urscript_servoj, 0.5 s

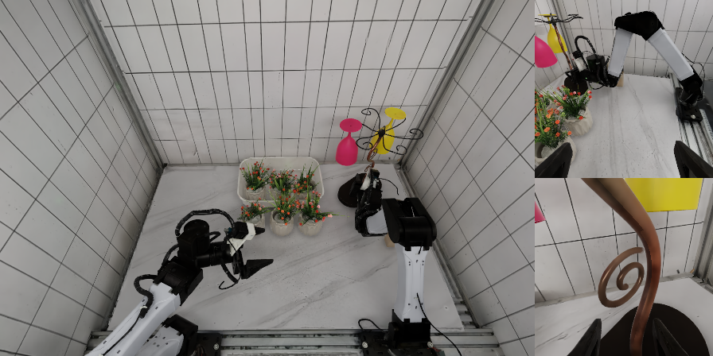R joints 1 134 62 70 13 7, 574 -330 92, 98 -19 -4, -20 -98 -10, 45. L joints -24 48 32 1 49 11, 192 72 261, 24 -95 -19, -97 -24 -1, 86. Camera -129 53 905, 66 1 -75, 0 -100 -2
servoj([0.0125, 2.3433, 1.0777, 1.2300, 0.2209, 0.1162]) # right
rq_move(133) # right
servoj([-0.4257, 0.8335, 0.5518, 0.0137, 0.8473, 0.1996]) # left
rq_move(20) # left

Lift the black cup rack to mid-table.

servoj([0.0023, 2.3482, 1.0775, 1.2116, 0.2039, 0.1071]) # right
rq_move(134) # right
rq_move(18) # left
